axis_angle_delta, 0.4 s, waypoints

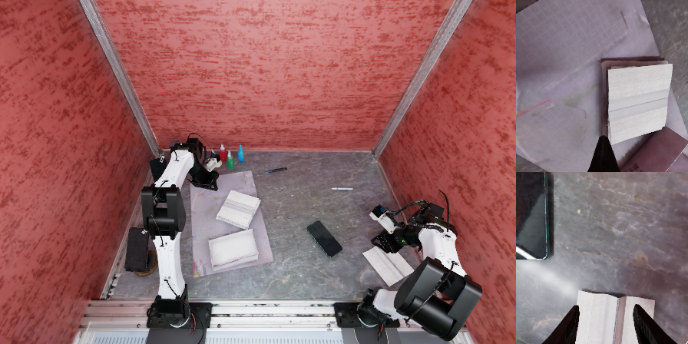R 227 -389 93, 35 24 -91, 54 -84 -1, 47. L 440 228 100, 4 -39 -92, -36 -86 35, 0. Camera -118 62 891, 63 -1 -77, 0 -100 1

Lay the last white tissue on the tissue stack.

right position: -7.3 -5.0 -0.5; rotation: 0.22 -0.49 -0.84 4.7; gripper: 5.0
left position: 0.0 0.0 0.0; rotation: 0.01 -1.00 -0.01 0.1
